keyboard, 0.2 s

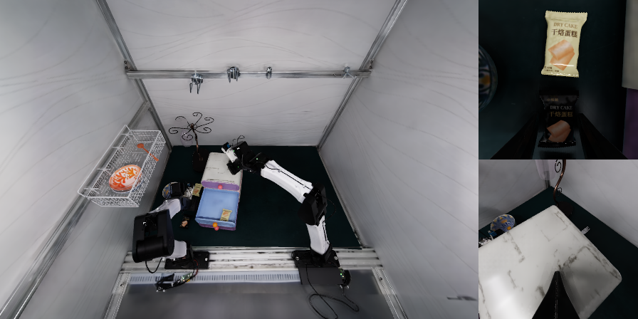R -49 663 514, -53 68 50, 69 0 72, 0. L -280 884 390, 5 91 40, 99 0 -12, 54. Camera 903, 0 77 64, 100 0 0

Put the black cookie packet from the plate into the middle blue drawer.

L> f1 x6
